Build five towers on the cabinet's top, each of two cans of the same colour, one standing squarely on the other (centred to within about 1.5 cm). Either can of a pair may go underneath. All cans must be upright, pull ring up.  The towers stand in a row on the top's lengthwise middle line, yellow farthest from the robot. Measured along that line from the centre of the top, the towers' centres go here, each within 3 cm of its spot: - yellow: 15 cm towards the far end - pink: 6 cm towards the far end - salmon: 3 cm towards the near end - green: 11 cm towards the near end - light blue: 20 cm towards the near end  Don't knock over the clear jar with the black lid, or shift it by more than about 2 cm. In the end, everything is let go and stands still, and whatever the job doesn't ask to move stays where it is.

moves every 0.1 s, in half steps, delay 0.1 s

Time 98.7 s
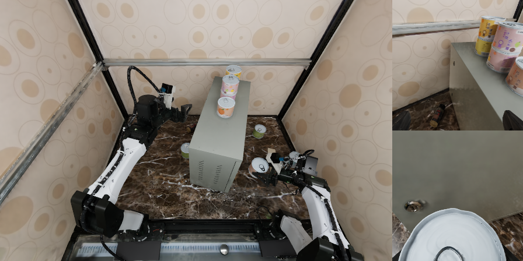C549 R570666343424534556559499581074 L482617391554517583584492447092

R535328555502536511490 L467596503500502503500
R529324555504534510490 L474596502503502506500
R518324560505534509490 L484598501504502507500
R508322564508532506490 L489600500505502512500
R488324572510532507490 L493604498505502512500
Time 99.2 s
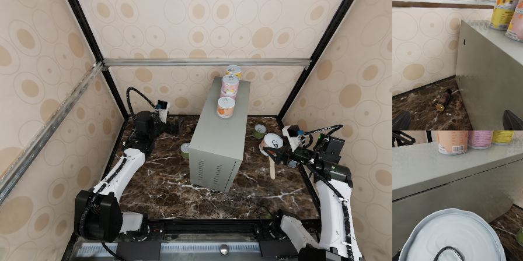C549 R575634353435530570574502568074 L475638391551521583586492449092

R476326580512536508490 L494602497504502513500
R452342589514536509490 L497606497504500513500
R440352597517536509490 L502610496502500514500
R424370603518538511490 L507622496498500515500
R420380607519542509490 L509626495497500517500
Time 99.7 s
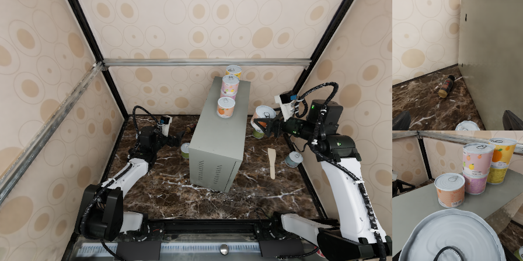C549 R559608366440530574578504562074 L474658388550524583586497449092

R414400607518546508490 L516622491497500517500
R414410607517550506490 L516618488497500517500
R435428604517548506490 L519608488497500514500
R457442600517544506490 L516600488497498514500
R490450577518538508490 L509594486488498514500
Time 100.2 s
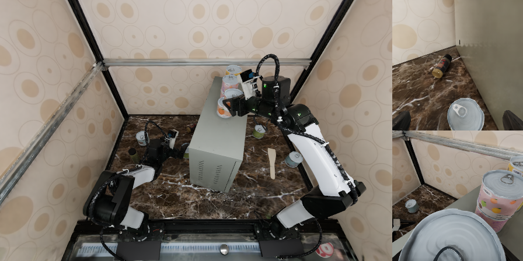C549 R533604383450537579585503553074 L478679384549531582586502448092

R509446557519530509490 L502592482481498515500
R521434532522522512490 L496570487483498511500
R518422519526516514490 L495558488484500509500
R514422515526512514490 L496550490486500508500
R512422516526512514490 L496548490487502507500
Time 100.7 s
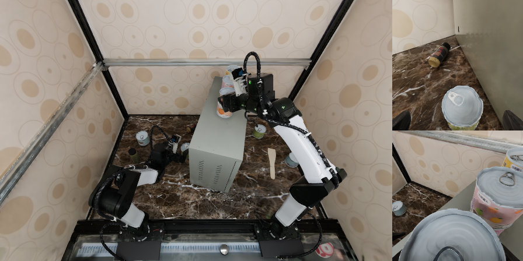C549 R532608390460541582590501544074 L479687383546536581586504449092

R511422515528510515490 L496548490487502507500
R509422516528510515490 L498548489487502507500
R507428516525508515490 L497542491490502507500
R504430513525506515490 L499526493493502504500
R501438513522504515490 L499514496
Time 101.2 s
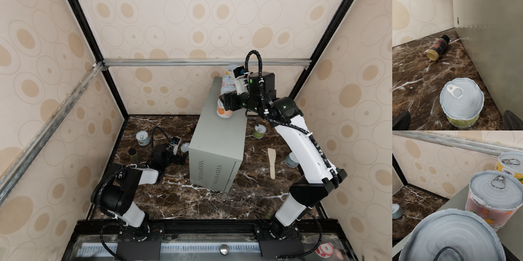C549 R533605391462539584591500541074 L478691382546540580586504449092

R497456511518502511490 L500506497
R498468507512502508490 L499506499
R498478504508500506490 L499504499
R499486501506500503490
R499492499
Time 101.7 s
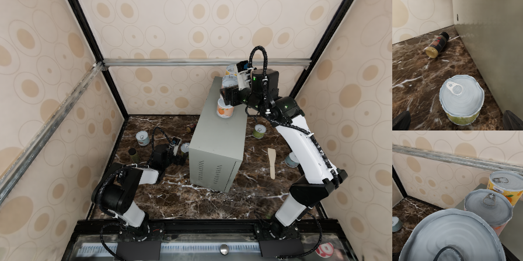C549 R533599393462530588592501539074 L478692382545541579586504449092

hold
hold
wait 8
R500508500 L504506504499500501500
R500516500496500498490 L508514509496500501500
R499524501494500497490 L515528519494500503500
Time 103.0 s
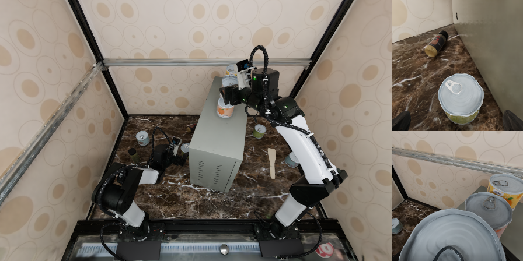C549 R533599393462529588592501539074 L478694381546542578585504448092

R499526501494500497490 L522532529494500503500
R497528503493500496490 L527528541496502501500
R497528503493500496490 L525520548499500501500
R499522501494500497490 L525518550500500500500
R499526501493500496490 L527522549499500501500
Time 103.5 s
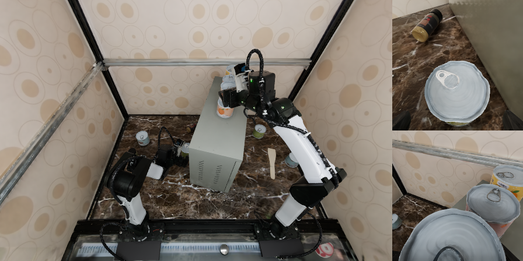C549 R532603393463533587592501539074 L481705385545551573584501447092

R499528501493500496490 L524520543499500501500
R499524501494500497490 L523514539500500500500
R499522501494500497490 L517504530
R499518501 L512500524
R500510500 L509494519
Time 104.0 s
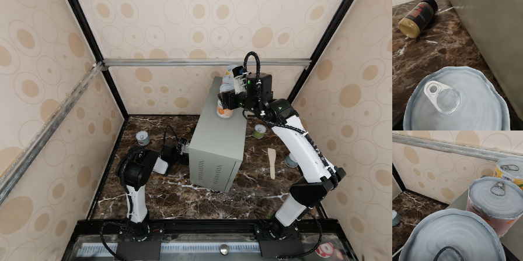C549 R532606394463536586592500539074 L485711390546554570584500445092

R500510500 L508488517
R500506500 L508484517
R501504499 L508482517
L508480517
L508482517
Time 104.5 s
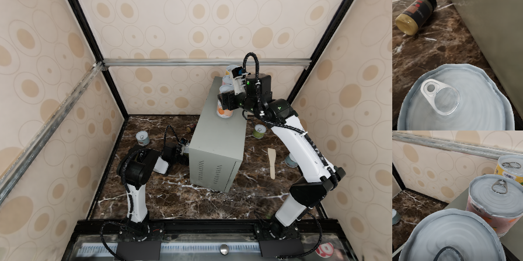C549 R532607394463537585592500539074 L485712390546555570584500445092

L505484514
R501496499 L501490510
R501496499 L500494506
L498496504
L498496504
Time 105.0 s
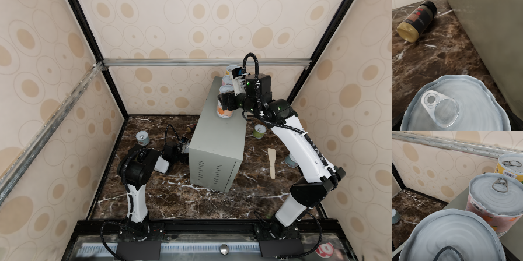C549 R532608394463537585592500539074 L486711391546553571584501445092

L500496503
hold
hold
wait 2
R499508501499500499490 L500500500499502501469
R500516503496500498490 L500498500499502501469
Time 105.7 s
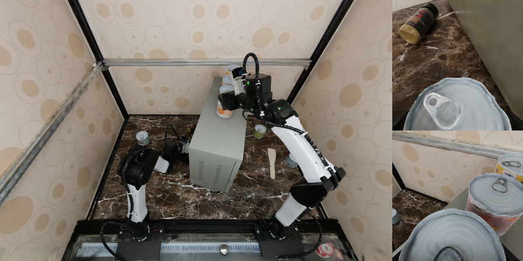C549 R532607394463537585592500539074 L486710392546553572584501446085

R500516503496500498519 L500500500499500501484
R500512503496500498519 L499500499499500501489
R500506500499500499515 L499490499499500501489
R500514500494500497500 L499482499499500501489
R499512501494500497500 L496452498
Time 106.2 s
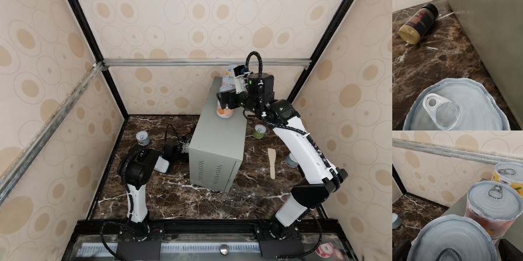C549 R532604393463532587592501539092 L486710392546553571584501446074

R500508500494500497500 L493422498
R505478487500500500500 L480380502
R509454475507500504500 L473344515512500495490
R533452442510500505500 L458318523516502493490
R554464414508502506500 L445314521516502493490
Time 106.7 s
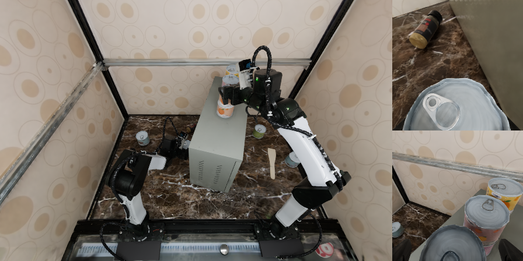C549 R534595391461524589592503539092 L483698392544557570585500447074

R590500444507510504500 L450318508512504495490
R609532491504516504500 L461320493509504495490
R616582548494522500500 L482318478509506495490
R606620579485520495500 L494314470509506495490
R593640585480514494500 L506310462509504495490
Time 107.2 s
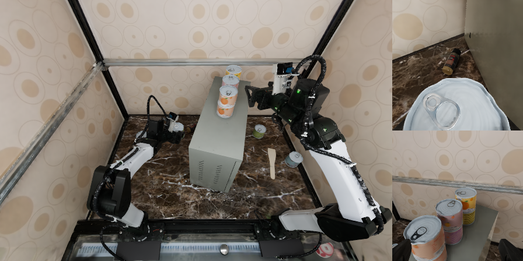C549 R558588380472509596596506528092 L474666396543552574587500450074

R592640578479510495500 L510310458510502493490
R592632570483510497500 L515314448510502493490
R590626564486508497500 L516316444509500495490
R581636564486508497500 L528320436509504495490
R575644566485506495500 L536324431509504495490
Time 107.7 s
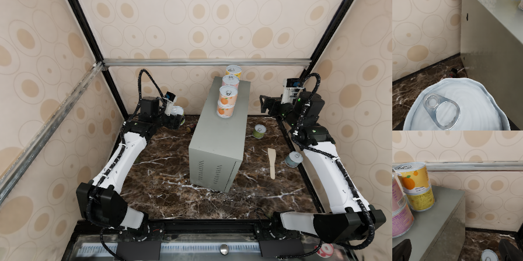C549 R581611393488516598599507511092 L476632391544547576586501449074

R562658573483506494500 L568360423507510493490
R555674580480504494500 L596398424503516494490
R547692582478504494500 L624448434500520494490
R544698579478504494500 L635472445502518496490
R541694574479504492500 L639480458504516493490
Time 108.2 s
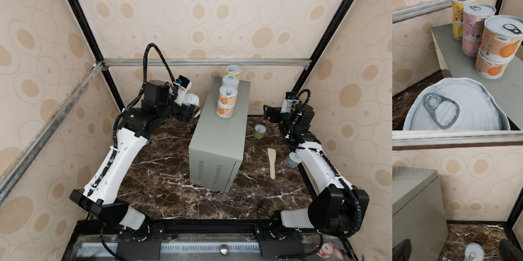C549 R595635404496520598600505503092 L497608376556542571578501438074

R539690568482504492500 L641468467512512489490
R539692562483504491500 L619470490513506488490
R538696558485504492500 L600474508513502488490
R534690548483504494500 L557486520509496492490
R531682539482504492500 L526494522504494496490
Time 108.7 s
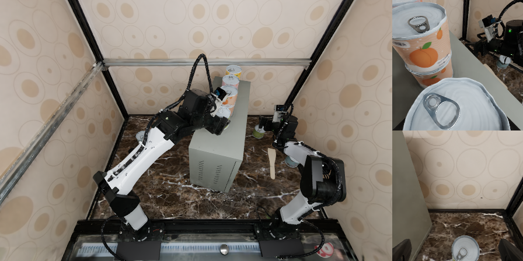C549 R602665417501526597600502499092 L525615369563549560569501427074

R525666518473504495500 L504476516506494495490
R518658499465504497500 L495460510510494490490
R515626489466502499500 L494450505510496488490
R512604486472502499500 L494452505510496488490
R510592485475502499500 L494452505510496488490
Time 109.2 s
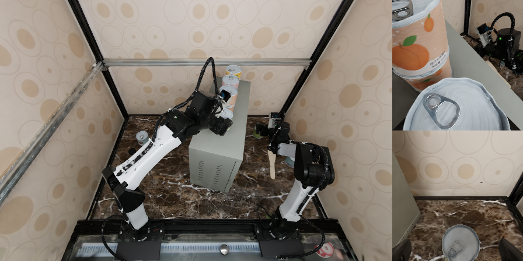C549 R604682421503531595600501497092 L527619371560552560570501429074

R509590486475500499500 L496454504510498488490
R508592485473500500500 L497458503509498489490
R508592485473500500500 L499466501509498492490
R505584485476500501500 L499468501509498492490
R501562486479500501500 L499474501507500493490
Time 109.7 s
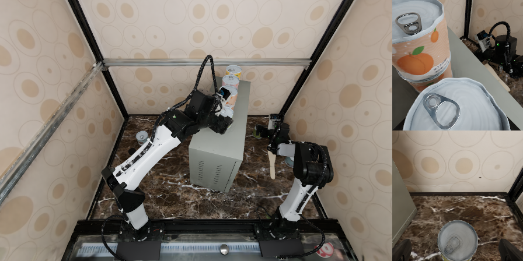C549 R606687420504534594600500496092 L527616371561549562571501429074

R497532491487500501500 L497482500506500495490
R499508496 L497486497
L496490496
R500496503 L495496494
R500494503 L496500496
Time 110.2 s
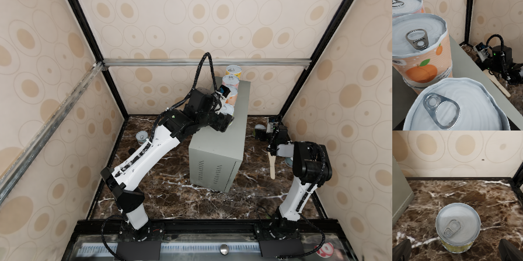C549 R606694418503542591600500496092 L527613371563545564571501430074

R500494503 L499508499
R500494503 L501516501
R500494503 L503518503
R500494503 L501514501
R500494503 L501506501
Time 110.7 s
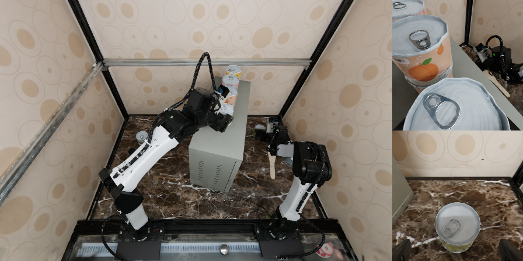C549 R606694418504542591600500496092 L527613371563545564571501430074

R500494503 L501506501
R500494503 L501506501
R500494503 L501506501
R500494503 L501506501
R500494503 L501504501
R500494503 L501504501
R500494503 L501504501
R500502508 L501512501497500503490
R502512514 L501518501
R505528526497498500500 L501526504494500505490
R509546533 L501534504493500507490
R506556536494498500500 L500530503494500505490
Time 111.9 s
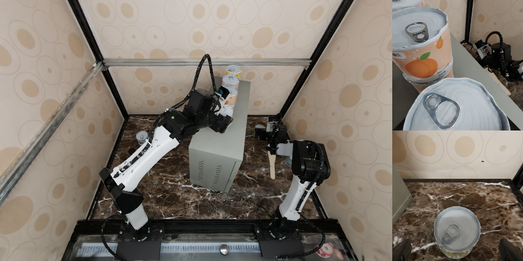C549 R606695421504541591600500496092 L526615371562547563571501430074

R503558535493498501500 L503538500493500507490
R503554535496498501500 L503536500493500507490
R501550537496496501500 L503526500494500505490
R499546531 L503518500
R498542527496496501500 L503520500496500504490
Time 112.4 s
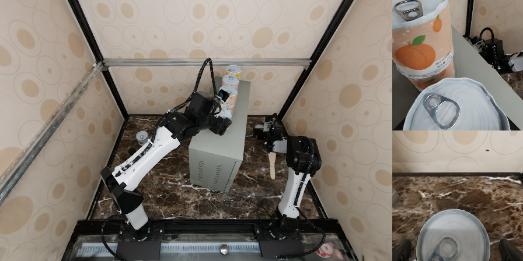C549 R607705429504545589600500496092 L526619371560550562571501430074

R497532517 L503522500496500504490
R495526510 L503520500496500504490
R494520503 L504516499
R494520500 L504512499
R493518498 L504512499
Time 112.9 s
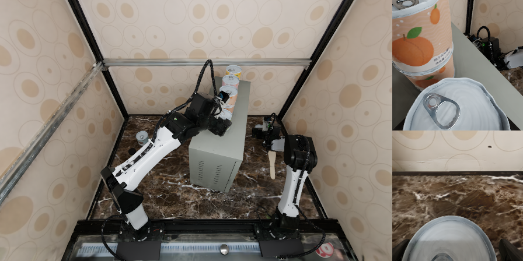C549 R608708432504545589600500496092 L526621371560551562571501430074

R494516497 L504512499
R494516497 L504512499
R494516497 L504512499
R494516497 L504512499
R496512498 L503512500
R497506500 L501510501
L501510501
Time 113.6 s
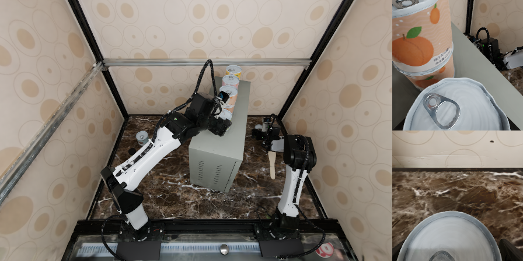C549 R608710432503546588600500496092 L526621372560551561571501430074

L500508500
hold
hold
hold
hold
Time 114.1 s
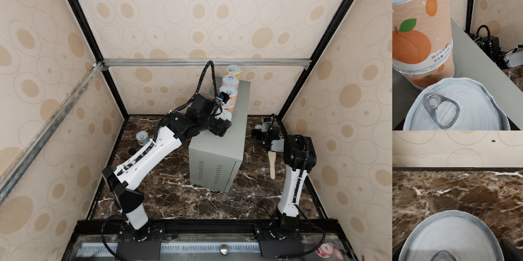C549 R607711432502547588600500497092 L527623372559553561571501430074

R500498500500500500469 L499506499499502501490
R500498500500500500469 L499514499497502503490
R500498500500500500484 L499514499497500503520
R501496499500502500488 L500514497497500503520
R501486499500502500488 L500506497499500501514
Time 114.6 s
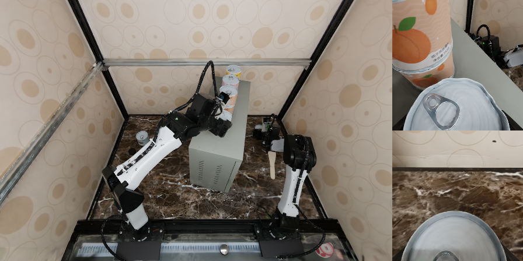C549 R607711432502546589600501497075 L527623372559553561571501430085

R501474499500502500488 L499500499499500501500
R500434494 L497490497501500499500
R498396489 L497478497503500497500
R488346470 L490446490509500492500
R484298460511500500490 L481414482515500486500
